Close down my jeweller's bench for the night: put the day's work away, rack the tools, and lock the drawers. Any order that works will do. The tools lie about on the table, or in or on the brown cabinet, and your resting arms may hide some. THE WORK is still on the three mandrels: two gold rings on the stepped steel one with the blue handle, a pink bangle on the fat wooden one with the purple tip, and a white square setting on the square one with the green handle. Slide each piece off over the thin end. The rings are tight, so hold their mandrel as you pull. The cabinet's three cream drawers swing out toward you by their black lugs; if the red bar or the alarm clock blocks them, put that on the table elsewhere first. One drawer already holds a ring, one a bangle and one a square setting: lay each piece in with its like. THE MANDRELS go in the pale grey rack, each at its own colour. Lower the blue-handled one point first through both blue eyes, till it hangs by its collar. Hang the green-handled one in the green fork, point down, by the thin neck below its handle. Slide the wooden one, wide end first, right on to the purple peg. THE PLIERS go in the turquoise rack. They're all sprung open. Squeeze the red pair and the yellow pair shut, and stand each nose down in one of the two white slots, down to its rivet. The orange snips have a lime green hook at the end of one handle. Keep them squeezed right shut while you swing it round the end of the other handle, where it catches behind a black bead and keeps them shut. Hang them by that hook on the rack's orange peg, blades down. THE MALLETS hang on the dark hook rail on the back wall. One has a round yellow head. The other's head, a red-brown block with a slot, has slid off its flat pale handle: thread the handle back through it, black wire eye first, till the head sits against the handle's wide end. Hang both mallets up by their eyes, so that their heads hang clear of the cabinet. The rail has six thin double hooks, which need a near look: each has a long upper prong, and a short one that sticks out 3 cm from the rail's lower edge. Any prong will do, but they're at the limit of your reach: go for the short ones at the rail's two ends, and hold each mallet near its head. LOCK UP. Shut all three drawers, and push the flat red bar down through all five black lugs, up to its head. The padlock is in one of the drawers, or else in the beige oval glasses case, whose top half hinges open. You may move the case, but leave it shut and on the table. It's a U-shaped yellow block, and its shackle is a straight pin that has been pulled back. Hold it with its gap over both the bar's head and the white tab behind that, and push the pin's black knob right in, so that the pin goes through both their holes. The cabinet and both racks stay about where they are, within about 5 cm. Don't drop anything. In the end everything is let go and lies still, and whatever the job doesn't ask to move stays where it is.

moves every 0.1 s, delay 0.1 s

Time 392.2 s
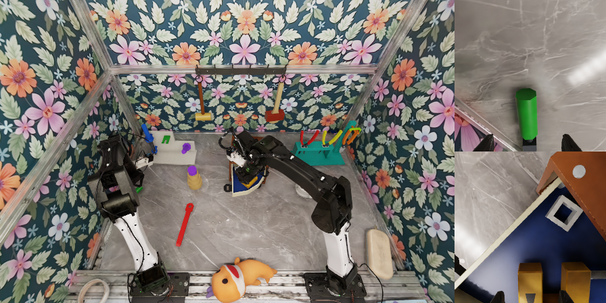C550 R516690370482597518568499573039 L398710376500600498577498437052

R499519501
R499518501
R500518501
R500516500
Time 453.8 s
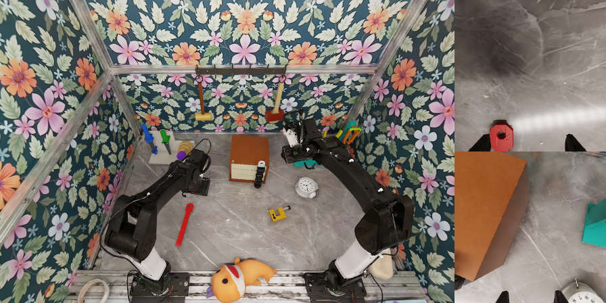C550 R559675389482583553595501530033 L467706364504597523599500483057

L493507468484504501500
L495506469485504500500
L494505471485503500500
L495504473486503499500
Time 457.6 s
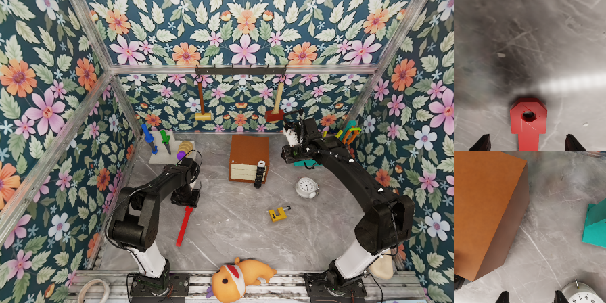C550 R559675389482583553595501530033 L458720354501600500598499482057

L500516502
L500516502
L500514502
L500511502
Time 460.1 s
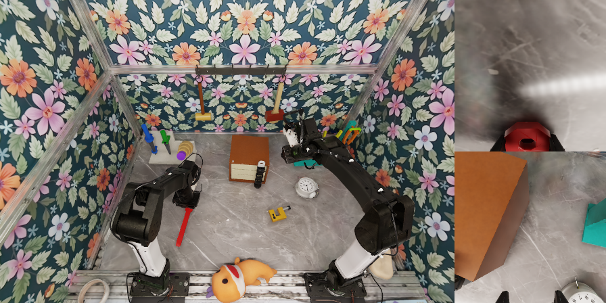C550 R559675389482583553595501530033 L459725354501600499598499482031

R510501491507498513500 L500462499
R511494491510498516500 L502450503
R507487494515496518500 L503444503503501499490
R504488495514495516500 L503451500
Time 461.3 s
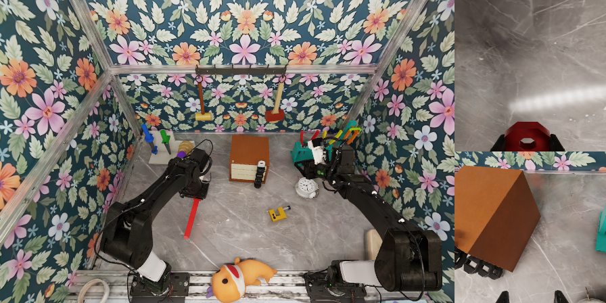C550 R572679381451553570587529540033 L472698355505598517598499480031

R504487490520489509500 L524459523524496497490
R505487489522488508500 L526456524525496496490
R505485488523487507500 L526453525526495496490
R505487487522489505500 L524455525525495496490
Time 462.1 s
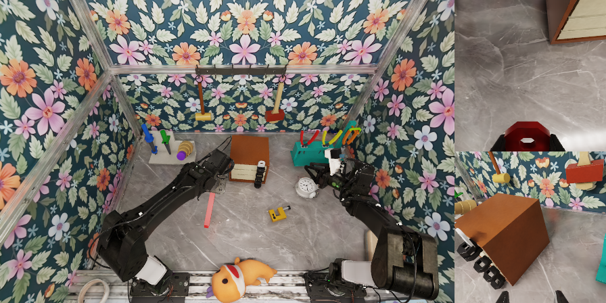C550 R581677376436521574577523560033 L490684362508586550598502480032

R506496482521486499500 L527446525528495493490
R506496483519487498500 L524449524526495494490
R506497482519487497500 L526446525527495493490
R507497480520486496500 L527445526527494493490
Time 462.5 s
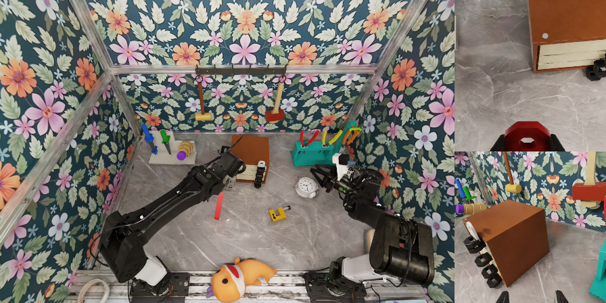C550 R585677374429510570570512570033 L499675365510576565598503481032

R506498480517487496500 L525450524525495494490
R501499483512490497500 L527451524525495494490
R495496486507493497500 L528450523526494494490
R494498489504496498500 L525451522524495494490
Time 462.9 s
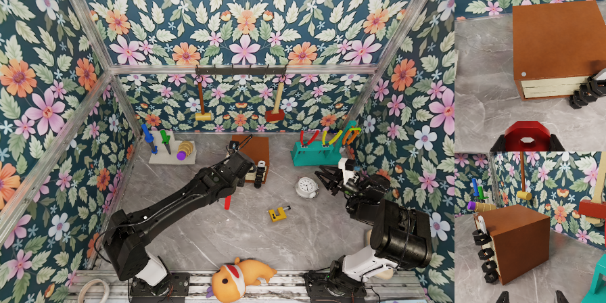C550 R587676371423503564564499577033 L507667369512562577598503483032

R496501491 L527447521526495493490
R497502492 L527445522527495493490
R497502493 L524447520525495494490
R498501494 L527445520526496494490
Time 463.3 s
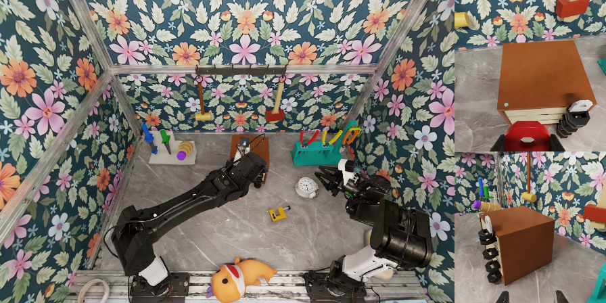C550 R586676370422503563563499578033 L517660373513547587599503484032

R499499497 L527443519527495493490
L524445517525495493490
L524444516525496493490
L522444515524496493490
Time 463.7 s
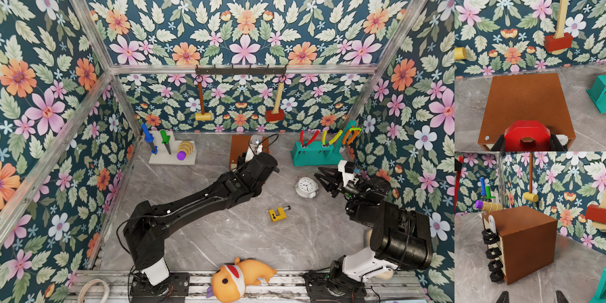C550 R586676369422503562562498578033 L526652377513530594599504485032

L521444514523496493490
L515452510519496493490
L512458508517496493490
L511463507516496493490
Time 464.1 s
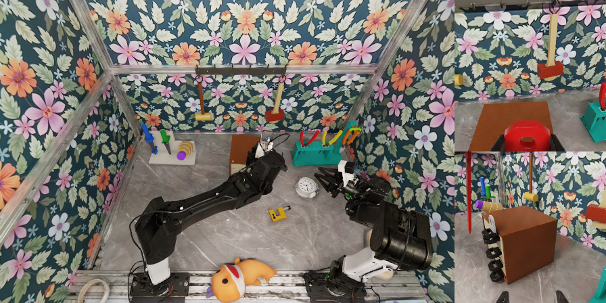C550 R586676369422503562562498578033 L533645380513515598599504486032

L511466507516497493490
L507473505513498494490
L502478503510498495490
L499483502507498495490
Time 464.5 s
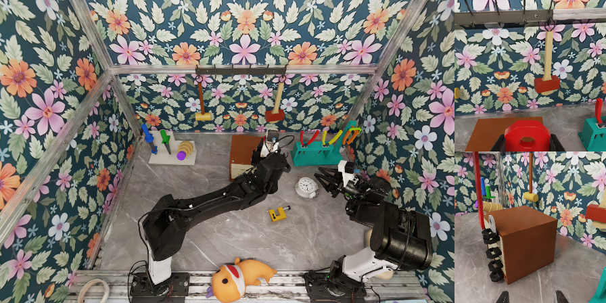C550 R586676369422503562562498578033 L536642382513506599599503487032

L498490501505498496490
L499497501504498497490
L499500501504498498490
L499497501504498498490
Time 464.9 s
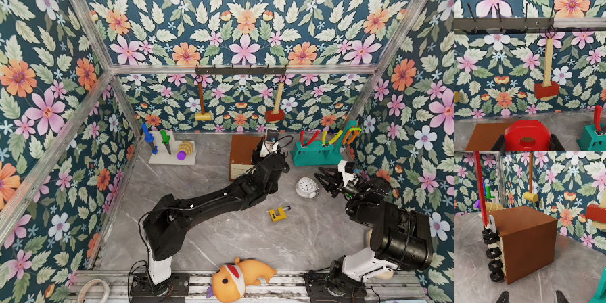C550 R586676369422503562562498578033 L536642382512504599599501488032

L499494501503499498490
L499490501503499498490
L499489501503499498490
L499489501503499498490
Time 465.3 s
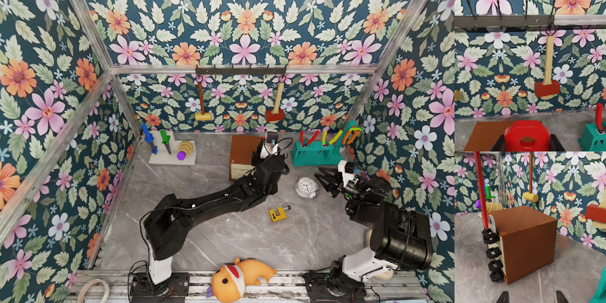C550 R586676369422503562562498578033 L536644382512504599599502488032

L499489501503499498490
L499490501503499498490
L499492500502499498490
L500494501
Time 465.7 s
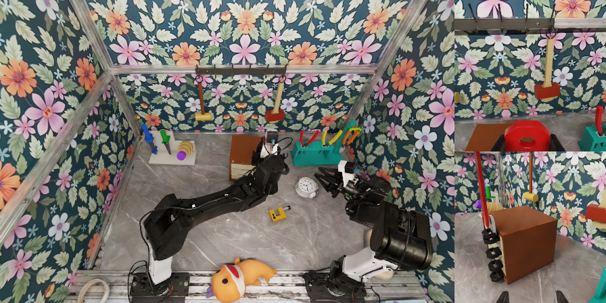C550 R586676369422503562562498578033 L536642382511502599599501489032

L500495500
L501496500
L501497500
hold
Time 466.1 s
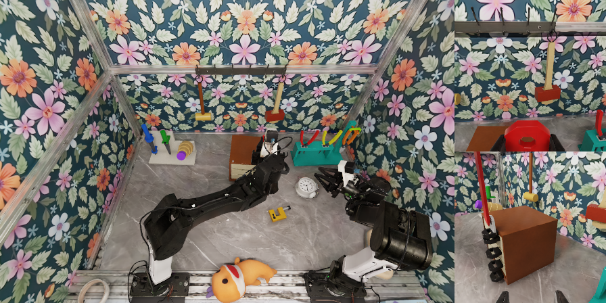C550 R586676369422503562562498578033 L536641382511501599599500489032

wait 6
L500504500
L500508500
L500511500
L500514500
L500518500
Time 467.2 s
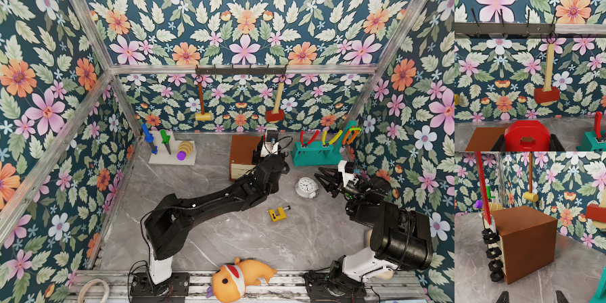C550 R586676369422503562562498578033 L536641382511500599599499489032

L499521500
L499521501500500501490
L498520501
L498515501
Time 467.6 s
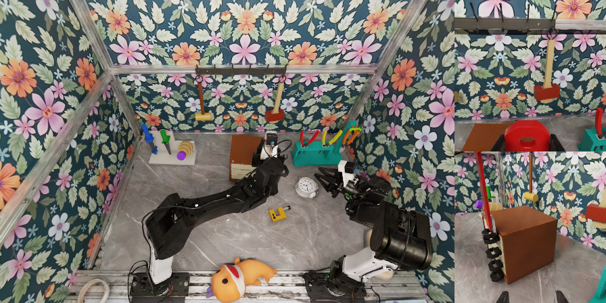C550 R586676369422503562562498578033 L536645382511500599599499489032

L497514501
L497515501
L498516501
L498517501
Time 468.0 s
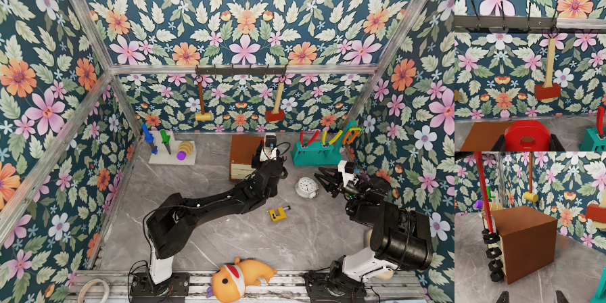C550 R586676369422503562562498578033 L536647382510499599599499490032

L498518501
L499519501
L499518502
L499518503
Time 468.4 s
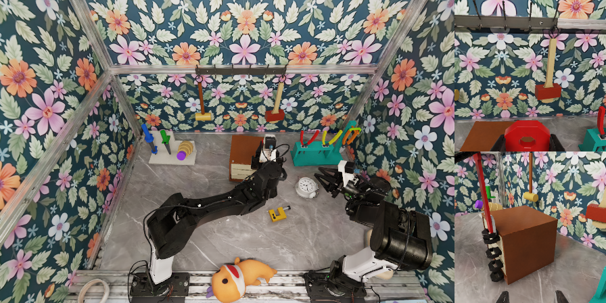C550 R586676369422503562562498578033 L536647382510498600599498490032

L499518503
L500518503
L500518502
L501515502
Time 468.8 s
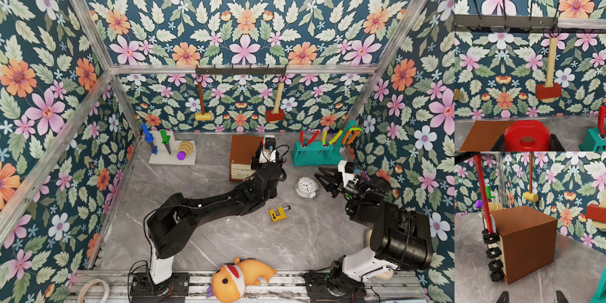C550 R586676369422503562562498578033 L536650382510499600600500490032

L501507501
L499496500
L498494500
L498494500
